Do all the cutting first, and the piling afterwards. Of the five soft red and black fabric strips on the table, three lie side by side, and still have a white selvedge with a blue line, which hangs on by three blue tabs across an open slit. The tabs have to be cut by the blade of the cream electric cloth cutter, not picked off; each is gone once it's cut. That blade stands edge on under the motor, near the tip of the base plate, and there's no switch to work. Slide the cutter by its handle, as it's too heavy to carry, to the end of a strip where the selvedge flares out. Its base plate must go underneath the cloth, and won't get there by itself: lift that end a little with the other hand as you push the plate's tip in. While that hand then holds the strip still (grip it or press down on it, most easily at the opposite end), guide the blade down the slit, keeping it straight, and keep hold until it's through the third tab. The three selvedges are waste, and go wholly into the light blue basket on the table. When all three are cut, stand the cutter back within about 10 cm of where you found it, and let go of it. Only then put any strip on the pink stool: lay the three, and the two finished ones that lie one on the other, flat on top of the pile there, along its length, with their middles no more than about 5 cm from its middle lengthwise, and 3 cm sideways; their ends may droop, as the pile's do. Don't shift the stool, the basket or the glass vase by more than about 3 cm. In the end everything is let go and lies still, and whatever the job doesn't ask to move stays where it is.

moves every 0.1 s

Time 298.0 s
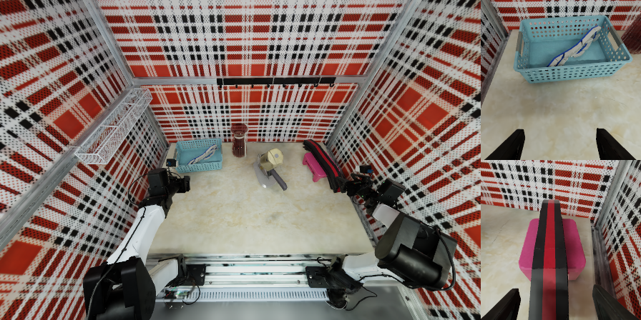C551 R625662354483534593598497519072 L427661354502559581600499499069

R500495465497497503500
R498502468496498504500
R498499466497498504500
R496498466497497505500
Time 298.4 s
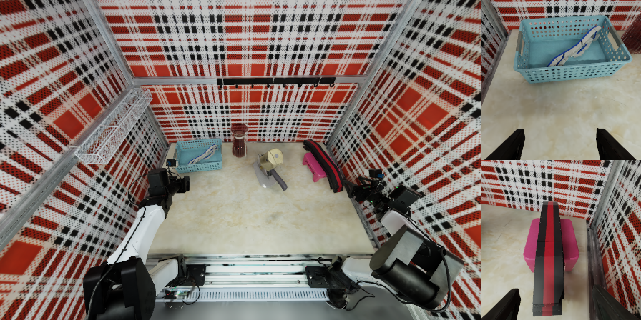C551 R627658345484534593598496518072 L427661354502559581600499499069

R498497464496497505500
R501490456497497505500
R501482451497496504500
R499484464498495504500
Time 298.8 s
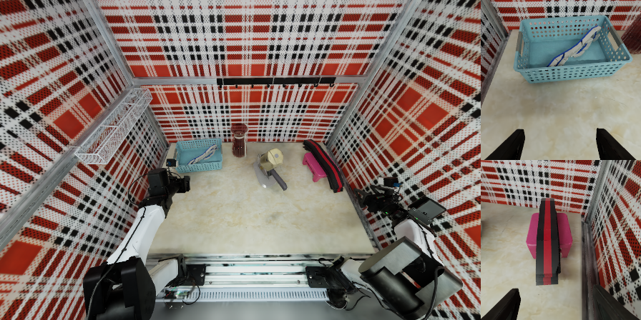C551 R632652331487535593599496515072 L427661354502559581600499499069

R491492481499494504500
R484504494499493506500
R487507498499495506500
R491505499499497505500
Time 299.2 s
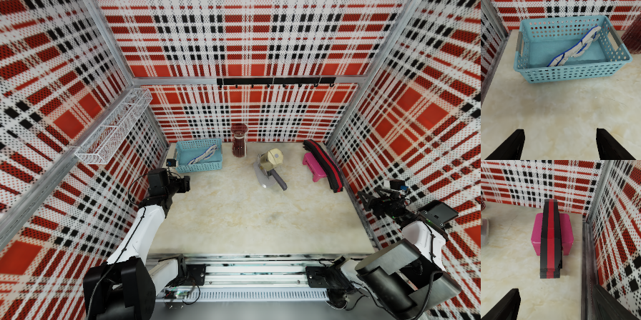C551 R630650328483535592598497519072 L427661354502559581600499499069

R493505500499497504500
R495504500499498503500
R496503501
R498502501
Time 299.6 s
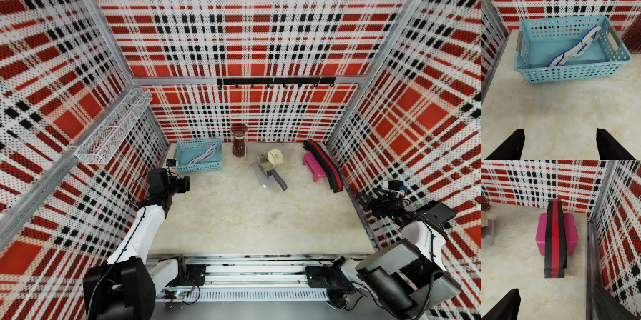C551 R629651328481535591598500521072 L427661354502559581600499499069

R500502501
hold
hold
hold
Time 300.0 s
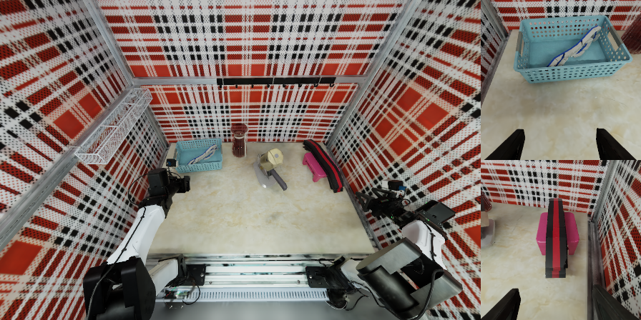C551 R629652328480536591598501521072 L427661354502559581600499499069

hold
hold
hold
hold
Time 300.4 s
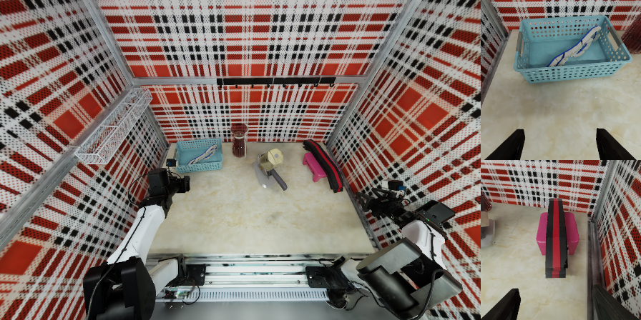C551 R629652328480536591598501521072 L427661354502559581600499499069

hold
hold
hold
hold
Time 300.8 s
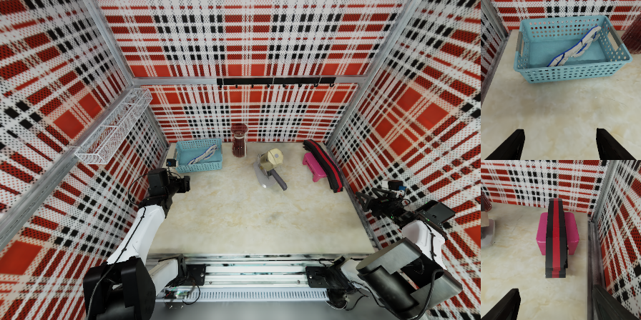C551 R629652328480536591598501521072 L427661354502559581600499499069

hold
hold
hold
hold
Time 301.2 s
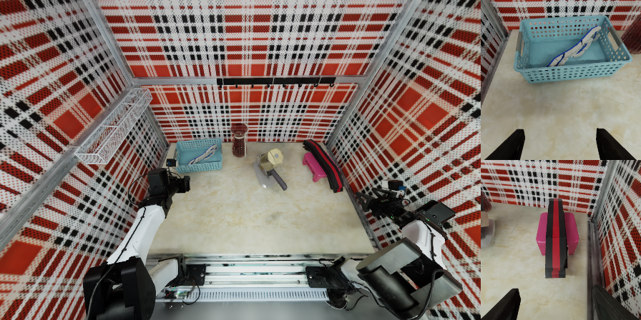C551 R629652328480536591598500521072 L427661354502559581600499499069

done
